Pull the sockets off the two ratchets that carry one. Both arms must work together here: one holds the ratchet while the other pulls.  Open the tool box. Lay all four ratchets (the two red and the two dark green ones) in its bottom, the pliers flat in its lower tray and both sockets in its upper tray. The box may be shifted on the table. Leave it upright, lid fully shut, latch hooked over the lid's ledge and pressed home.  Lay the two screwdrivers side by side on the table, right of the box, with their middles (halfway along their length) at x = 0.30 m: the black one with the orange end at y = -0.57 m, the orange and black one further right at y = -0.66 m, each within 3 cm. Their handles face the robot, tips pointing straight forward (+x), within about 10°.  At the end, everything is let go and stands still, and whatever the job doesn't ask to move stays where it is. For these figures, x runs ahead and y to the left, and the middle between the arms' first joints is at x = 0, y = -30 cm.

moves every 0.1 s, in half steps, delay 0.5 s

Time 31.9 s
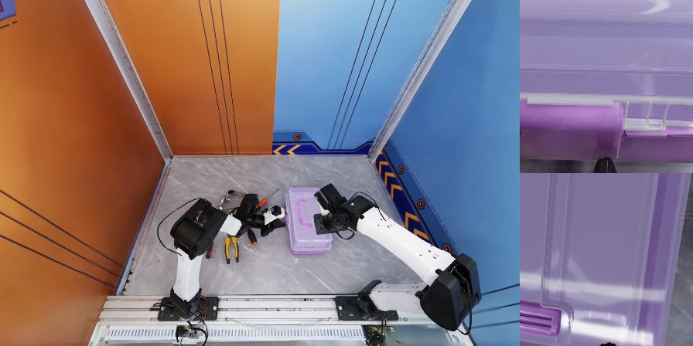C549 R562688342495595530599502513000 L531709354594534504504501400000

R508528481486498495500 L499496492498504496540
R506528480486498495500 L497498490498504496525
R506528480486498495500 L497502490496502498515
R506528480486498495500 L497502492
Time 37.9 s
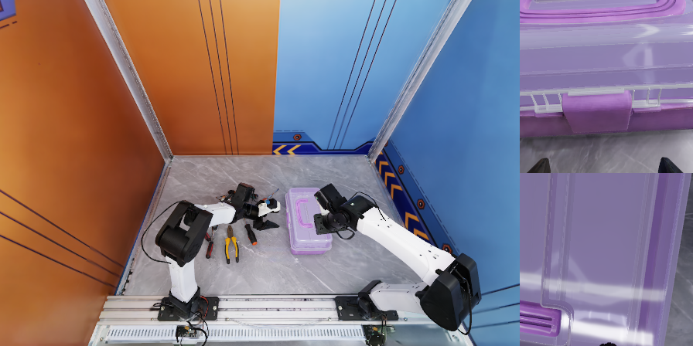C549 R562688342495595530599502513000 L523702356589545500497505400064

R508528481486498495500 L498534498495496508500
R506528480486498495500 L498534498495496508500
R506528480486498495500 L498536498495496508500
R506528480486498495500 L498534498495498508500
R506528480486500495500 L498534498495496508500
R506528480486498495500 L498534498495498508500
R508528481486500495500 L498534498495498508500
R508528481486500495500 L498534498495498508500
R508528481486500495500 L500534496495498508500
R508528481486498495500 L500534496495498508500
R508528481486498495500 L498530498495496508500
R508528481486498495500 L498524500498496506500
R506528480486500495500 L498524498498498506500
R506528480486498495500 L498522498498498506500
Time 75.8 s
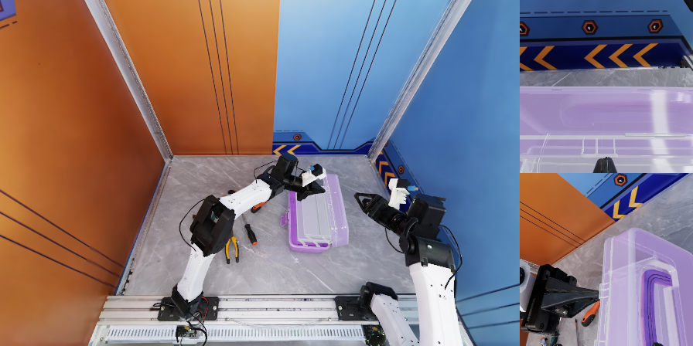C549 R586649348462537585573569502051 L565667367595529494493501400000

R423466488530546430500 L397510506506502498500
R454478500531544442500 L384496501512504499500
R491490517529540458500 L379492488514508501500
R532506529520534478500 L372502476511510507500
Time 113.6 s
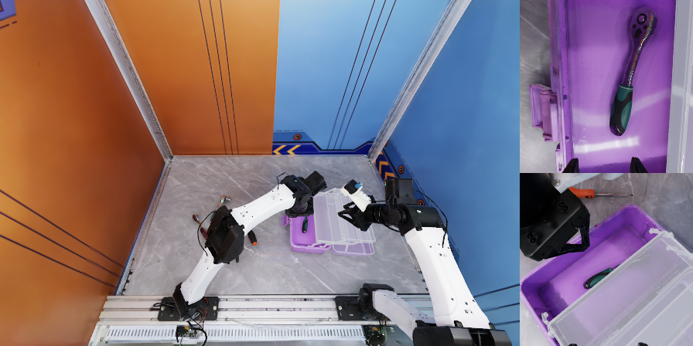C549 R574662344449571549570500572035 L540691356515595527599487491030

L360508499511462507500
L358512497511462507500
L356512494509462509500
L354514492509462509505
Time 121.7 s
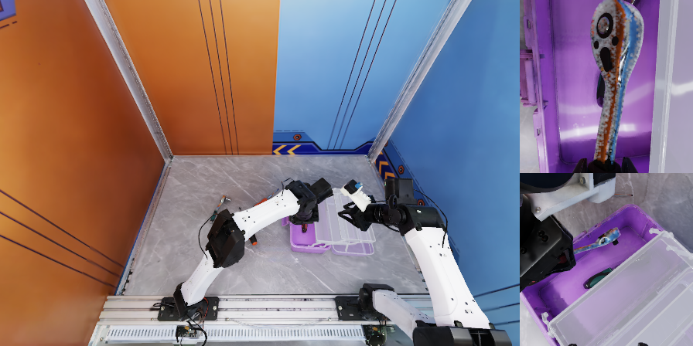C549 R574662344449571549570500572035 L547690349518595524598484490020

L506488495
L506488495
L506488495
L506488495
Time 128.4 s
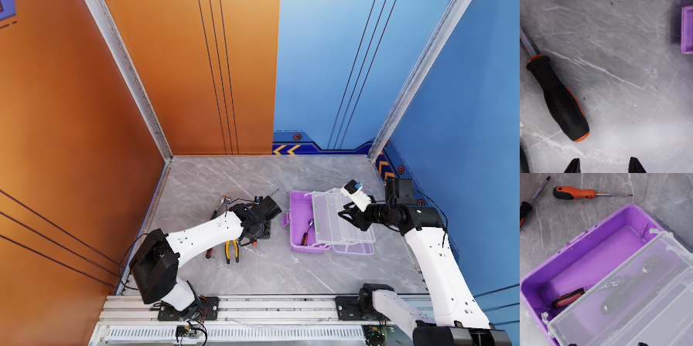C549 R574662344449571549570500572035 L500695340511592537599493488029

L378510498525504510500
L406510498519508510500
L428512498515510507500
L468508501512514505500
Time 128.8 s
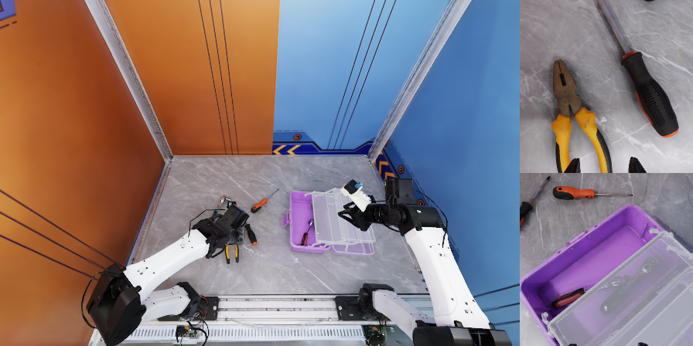C549 R574662344449571549570500572035 L479697338509588546599494491029

L492508503508512503500
L506504504506512500500
L505504506506508498500
L505504506506504498500
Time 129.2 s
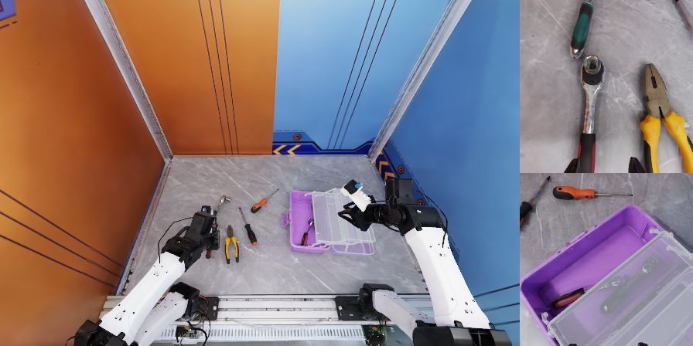C549 R574662344449571549570500572035 L455698337502581558600500497029

L504504506506502498500
L504504506
L502504506
L502504506
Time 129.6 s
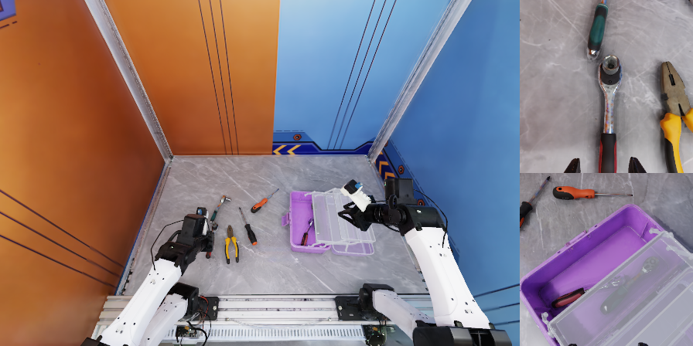C549 R574662344449571549570500572035 L452698337503580560600502493029

L502504506
L502504506
L502504506
L502504506
L502504506
L502504506
L502502504
L502500504
L502498502
hold
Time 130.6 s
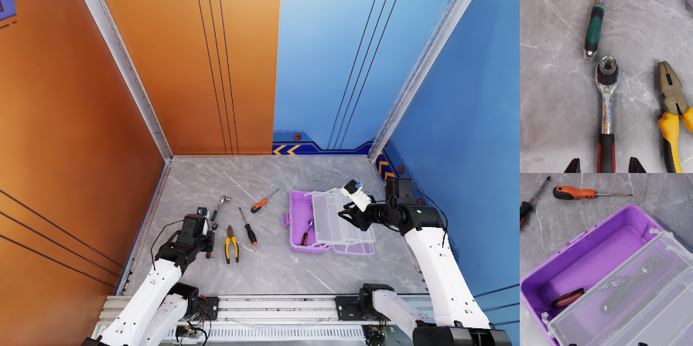C549 R574662344449571549570500572035 L452698337503580560600502492028

hold
hold
L502526522500498500500
L504550545500496500500
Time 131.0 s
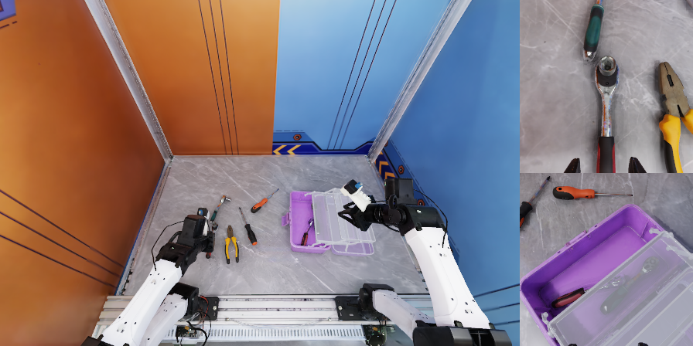C549 R574662344449571549570500572035 L452699338503580560600502492028

L507568559500494500500
L507568565502492498500
L505548557512492497500
L504534546516492495500
L501522534516494495500
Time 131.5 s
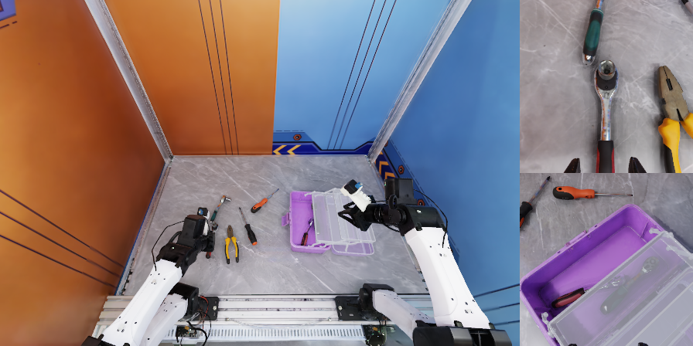C549 R574662344449571549570500572035 L452700339504579561600502492028

L500518524512494495500
L498512520510494497500
L497508516508494497500
L495508512504494498500
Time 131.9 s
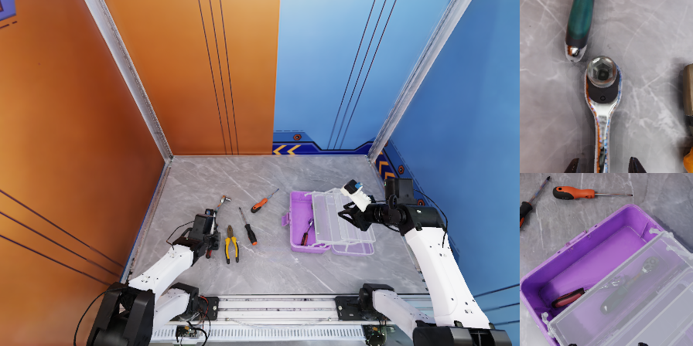C549 R574662344449571549570500572035 L454715344502583555600503492028

L495508508504494498500
L496510506502494498500
L494512504500494498500
L494512504500494498500
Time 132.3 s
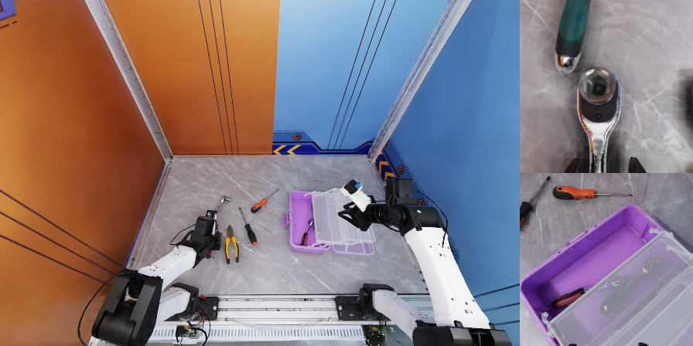C549 R574662344449571549570500572035 L454719346503581559600503492028

L494510502500494498500
L494512498498494500472
L494512496496494500472
L494512496496494500490
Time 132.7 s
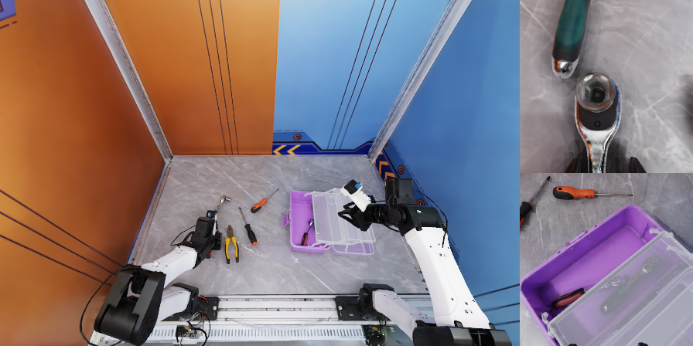C549 R574662344449571549570500572035 L454720347503580560600502492028

L495512494496494500490
L495512492496494500490
L495512492494496500490
L493512491494496500490
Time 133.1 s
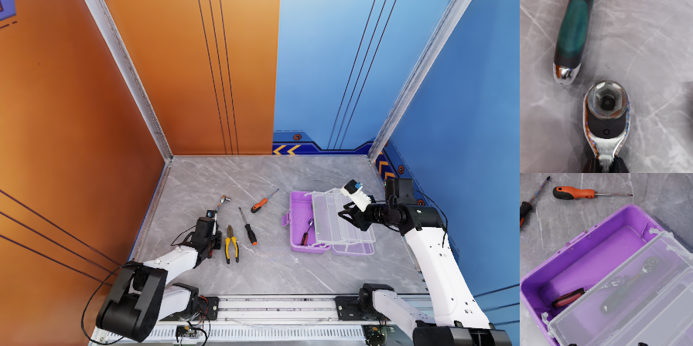C549 R574662344449571549570500572035 L454720349503578562600502493012

L495472490494496500490
L495434490494496500490
R456496500507496509500 L498400494496496500490
R411492503513492517500 L506378504
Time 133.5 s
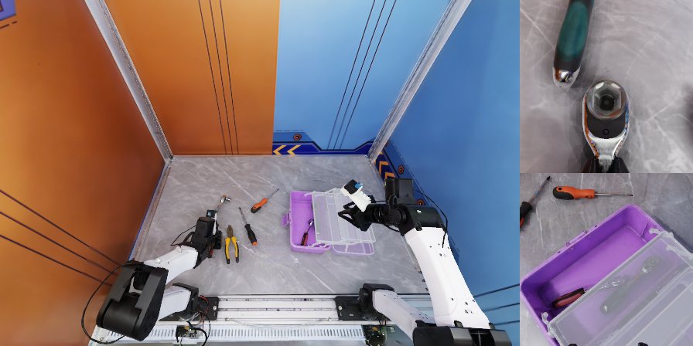C549 R574662344449571549570500572035 L454720349503578563600502493012

R377488504518490524500 L524396502492508495490
R374480516522496528500 L539420493487520491490
R377474530526502530500 L565442491483538485490
R377468536527506532500 L589448495486552479490
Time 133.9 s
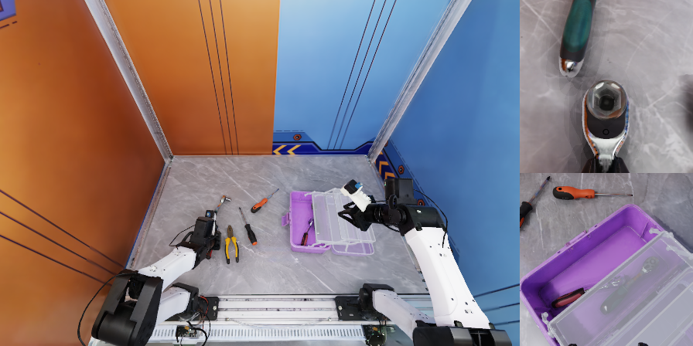C549 R574662344449571549570500572035 L454719347503579561600502493012

R376464540529506532500 L606448503488562473490
R374462544529506534500 L618444508490566471490
R381476557527508532500 L622438508495568467490
R385488563524510530500 L626434508495570465490
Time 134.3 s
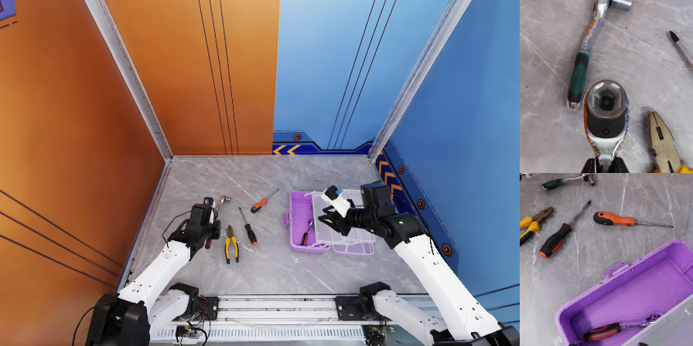C549 R553663341436562545559502581035 L457699350508578563599499489012

R400502572520512524500 L620434506497568466490
R410510575516512521500 L614436503497566468490
R432508569517512517500 L596442498498556470490
R445498560515510517500 L581448494498548474490
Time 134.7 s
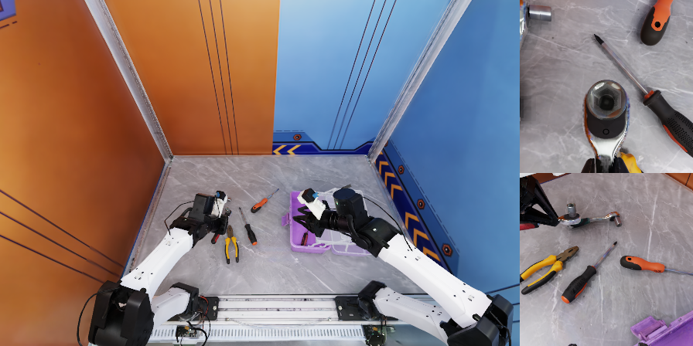C549 R532663341427550546553501585035 L471693351532580551592486463012

R465476541517508517500 L555460490498532480490
R478462528515508515500 L535468491497520486490
R486454521515506515500 L523474490499514490490
R491460517511506513500 L517476491499510492490
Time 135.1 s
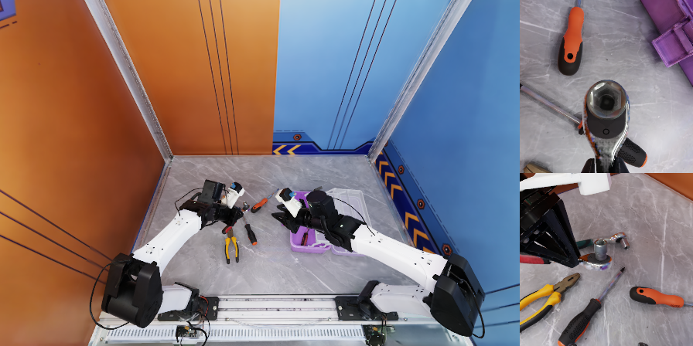C549 R516671349425546547554501584035 L487687355556575535574473439012

R493464515509506511500 L516474495501508492490
R493466515509506511500 L516474497501508492490
R493468515509506509500 L516474497501506492490
R493468513509506509500 L516474497501506492490
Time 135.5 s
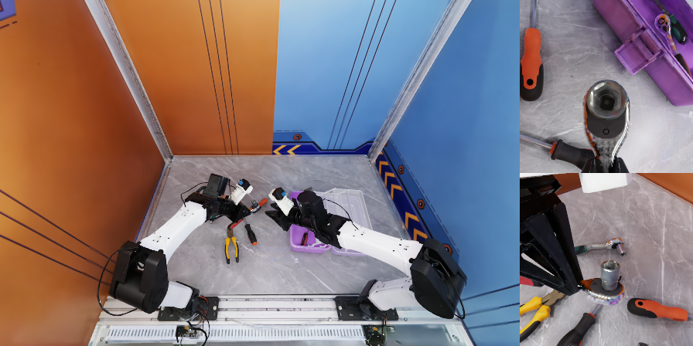C549 R511674353425543549555500584035 L493685354565571527564468430012

R493468513509504509500 L516474497501506492490
R493468513509504509500 L514474497501506492490
R493468513507504509500 L514474497501506492490
R493468513509504509500 L512478499500506494490
R493468513509506509500 L512482497498504494490
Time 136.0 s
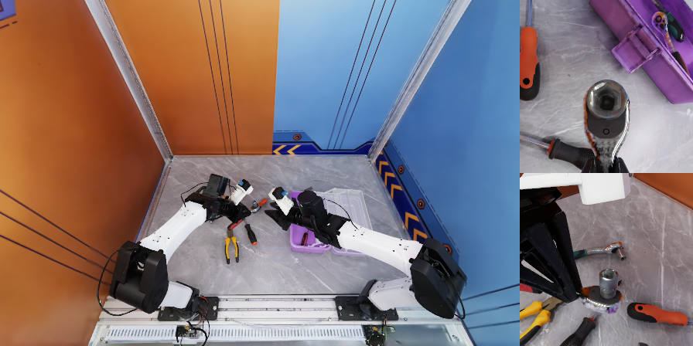C549 R511673354424542550555500584035 L493685354565571526563468429012

R495468516509506509500 L510482499498504494490
R493468513509506509500 L510484499498504494490
R493468513507504509500 L510484499498504496490
R493468513507504509500 L510484499500504496490
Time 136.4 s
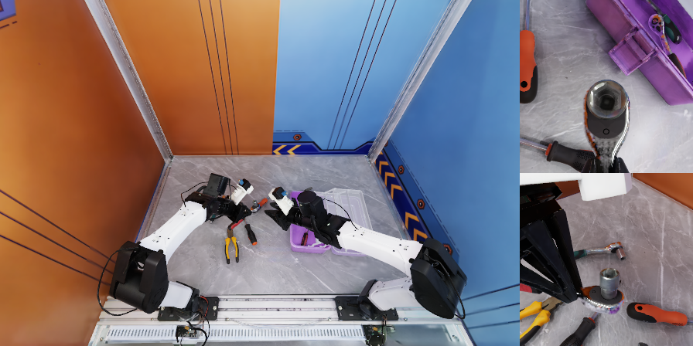C549 R511673354424542550555500583035 L494684354566571525562468429012

R493468513507504509500 L508486499
R495468516509506509500 L508486499
R495468516509506509500 L508486499
R495468514507504509500 L508486499
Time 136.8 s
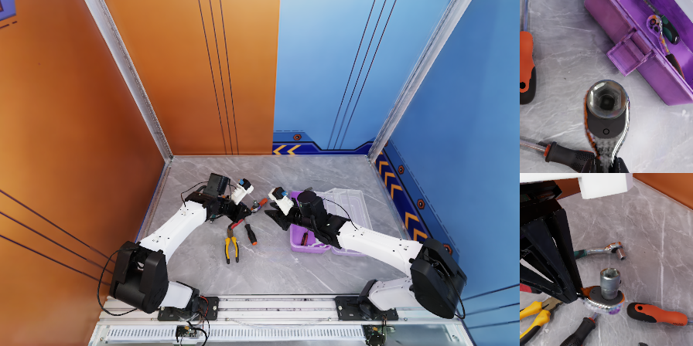C549 R511673354424542550555500583035 L494683354567570525562467428012

R493470511507504509500 L508486499
R493472511507504509500 L508486499
R493472511507504509500 L508486499
R493472511507504509500 L506492498
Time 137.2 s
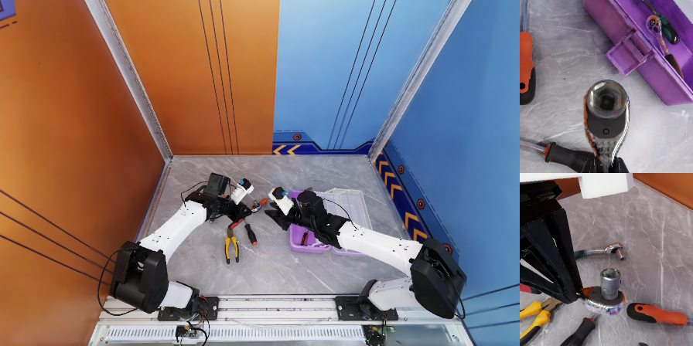C549 R511673354424541550555500583035 L494683354567570525562467428012

R495474510505502506500 L504498498
R495474510505502506500
R495474510505502506500
R495474510507504507500
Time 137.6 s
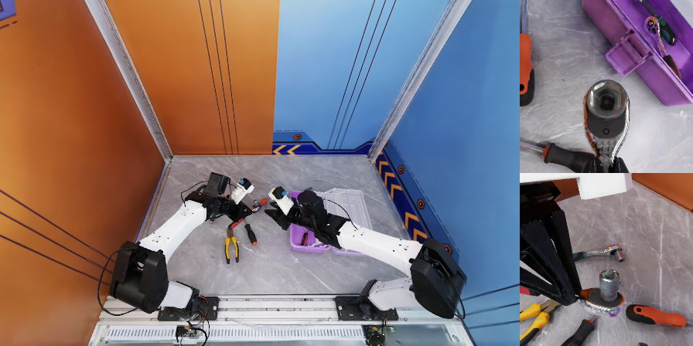C549 R511673354424541551556500583035 L495682354567570525561467428012

R480482520505504512500
R468490529505506516500
R457494537502508520500
R455490536504508522500
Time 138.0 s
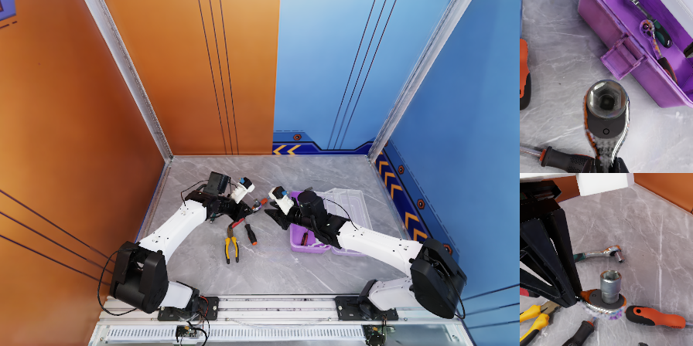C549 R511672354424541551556500583035 L496681354568569524560466427012

R465472531506508523500
R470462530508506521500
R472460528511506517500
R476466524509504513500
R478474520507504511500
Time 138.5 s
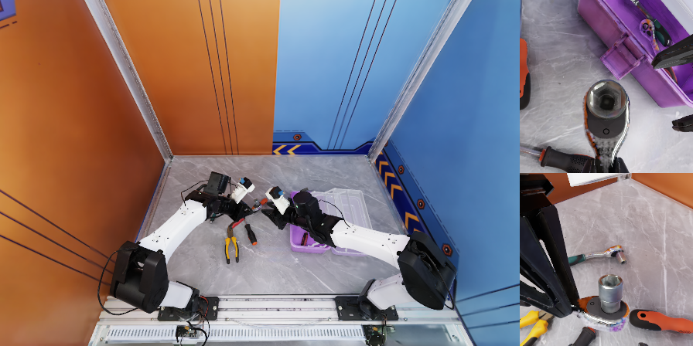C549 R507677356424540551557503582035 L496681354568569524560466427012

R480478520507504509500
R478480520507504509500
R476480522507504509500
R478480520507504509500
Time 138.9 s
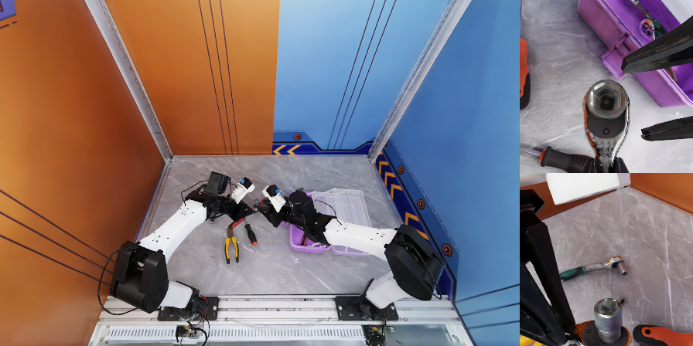C549 R503676359423536552558506581035 L496681354568569524560466427012

R478480522507504509500
R482480519505502506500
R487480515505502506500
R491480511505504506500
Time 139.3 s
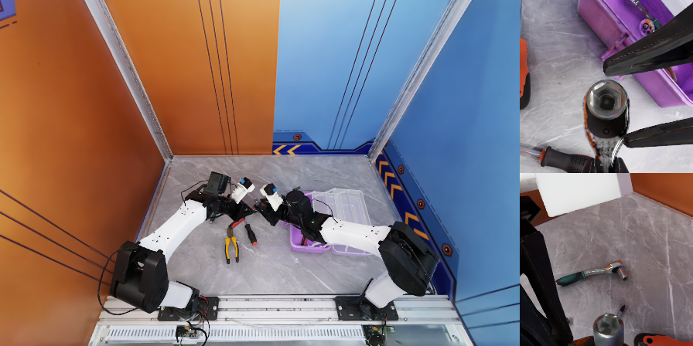C549 R501677361422535552558506581035 L496682354568569524560466427012

R493482509505504506500
R493482509505504506500
R493482509505502506500
R493482509505502506500
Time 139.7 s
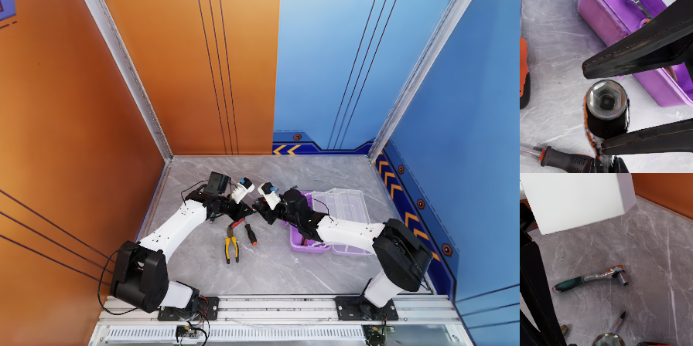C549 R499677362422534553558506581035 L496682354568569524560466427012

R493482509504502506500
R493484509505502506500
R493482509505504506500
R493482509505504506500
R493484509504504506500
R493484509504502506500
R493484509505502506500
R493482509506502504500
R493484509506504504500
R493484509506502504500
R493484509506502504500
R493484509506502504500
R493484509506502504500
R493484509506502504500
R493484509506502504500
R495484510506502504500
R495486508504502504500
R498490504
R498494502
R500496502
R500496502
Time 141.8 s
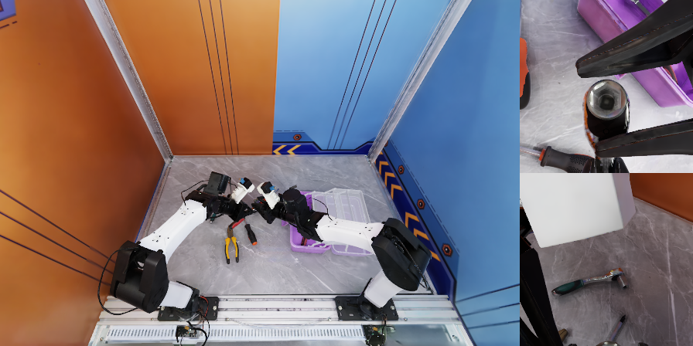C549 R498676363422533553558506581035 L496682354568569524560466427012

R498500500
R498506500
R498508500500502502465
R500508498500502500465
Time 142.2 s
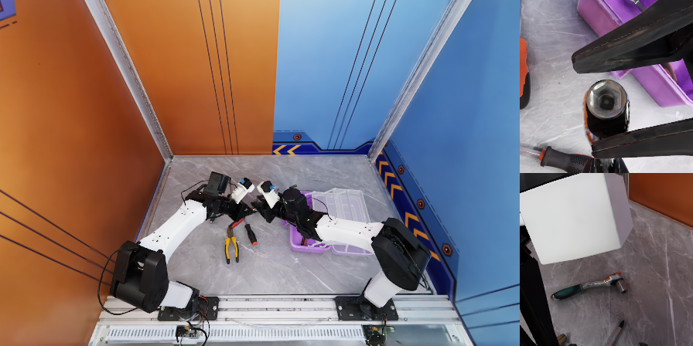C549 R498675363422532554558506581035 L496682354568569524560466427012

R502508498500502500486
R502508498500500500485
R502506498500500500485
R502506498
R502506498
R500498500 L500504498
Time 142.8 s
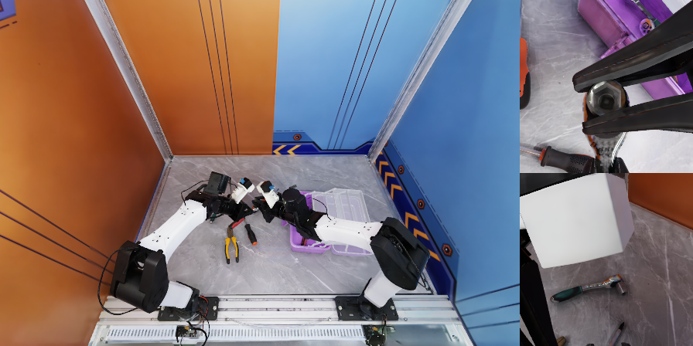C549 R498675364422531554558505581015 L496682354568569524560466427012

R498490502 L502510498
R496482504 L502514496
R494472505 L504518496
R496474504 L502518494
R494470504 L503522490
R492464503 L503526488
R492460503502498506490 L503526488
R490452503504498506490 L503528486
R488446503505498508490 L503530484494500502490
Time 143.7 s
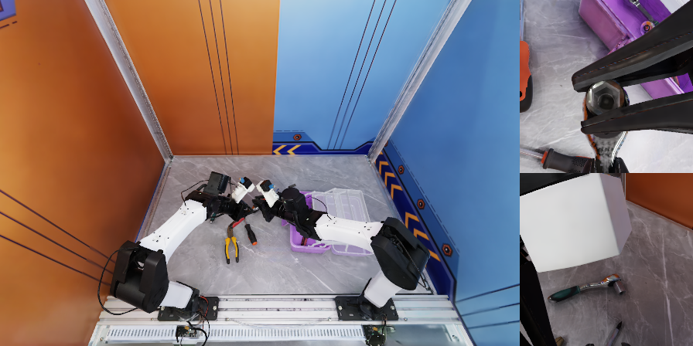C549 R498675364423533555560505580015 L496681354568569525560467427012

R488446503507496511490 L501528484492500501490
R486444503509496513490 L501528484492500501490
R486444501509496513490 L499526482492500501490
R486444501509496513490 L499528482490500501490
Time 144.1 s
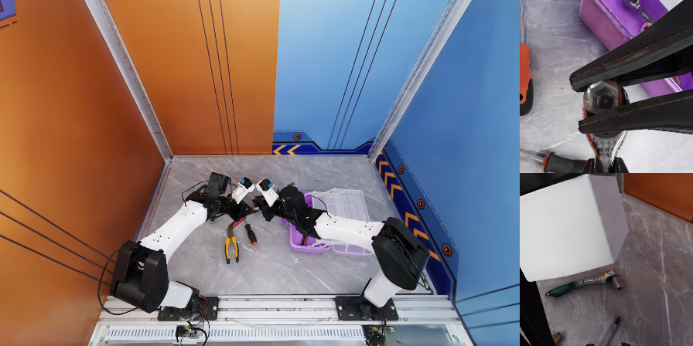C549 R498675365425536555560505579015 L496682355569568526560468426012

R486444501509496513490 L499526482490500503490
R486444501509496515490 L499526482490500503490
R486444501509496515490 L499526482490500503490
R486444501509496515490 L499526482490500503490
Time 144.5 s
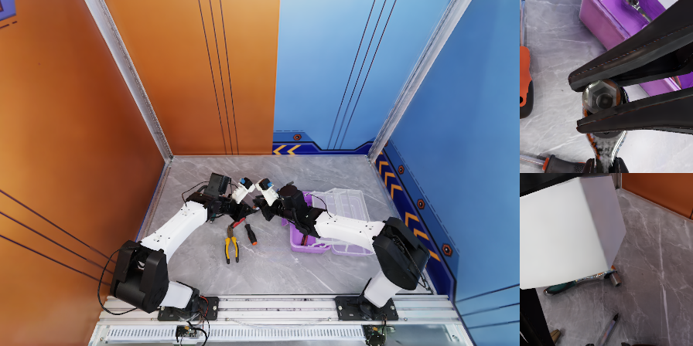C549 R498676365426538555561505579015 L496682355569567527559468426012

R486444501509496515490 L499526482490500503490
R486444501509496515490 L499526482490500503490
R486444501509496515490 L499526482490500503490
R486442501511496515490 L499524484492500503490
R486442503511496515490 L497520486492500503490
R492458501509496511490 L497512492494498502490
R504500494 L493496509
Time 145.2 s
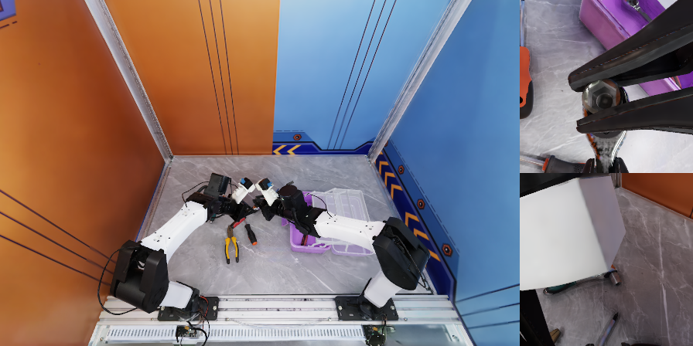C549 R498676365426538555561505579015 L496682355569567526559468426012

R504500494 L493496507
R504500494 L493498507
R504500494 L493498509
R504500494 L493498509
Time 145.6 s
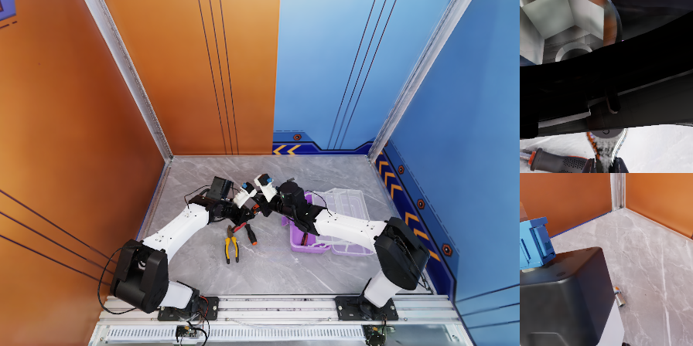C549 R496669366423531555560505580015 L497686352569569523558466426012

R504500494 L493498507
R504500494 L493498509
R504500494 L493498509
R504500494 L493498509
R504500494 L493498509
R504502496 L493498509
R504502498 L493498507
R504504500 L493498507
